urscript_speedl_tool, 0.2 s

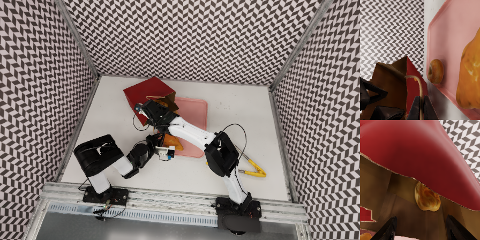R -109 820 529, -19 67 72, 43 -60 67, 63. L -77 870 432, 52 15 84, 1 98 -18, 3. Camera 975, 1 86 51, 100 -1 0

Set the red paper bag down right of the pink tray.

speedl(in_tool([-0.048, 0.013, -0.108, 0.01, 0.02, 0.01]), a=5) # right
rq_move(91) # right
speedl(in_tool([-0.003, -0.003, 0.000, 0.00, 0.00, 0.00]), a=5) # left
rq_move(253) # left
